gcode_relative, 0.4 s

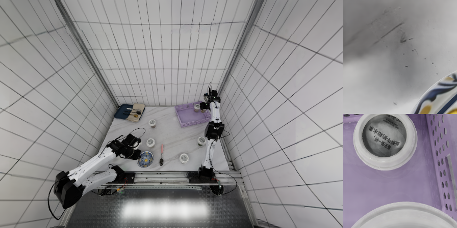R 575 -401 168, 53 5 -85, 9 -100 0, 72. L 123 170 97, 1 -33 -95, -21 -92 32, 4. Camera -127 -78 901, 64 0 -77, 0 -100 0

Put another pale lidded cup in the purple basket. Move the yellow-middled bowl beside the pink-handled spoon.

T1 G91 G1 X-0.5 Y-0.3 Z1.9 A0.1 B-0.1 C-0.1 S66.6
T2 G91 G1 X1.6 Y0.8 Z-2.7 A0.0 B-0.3 C0.3 S0.0
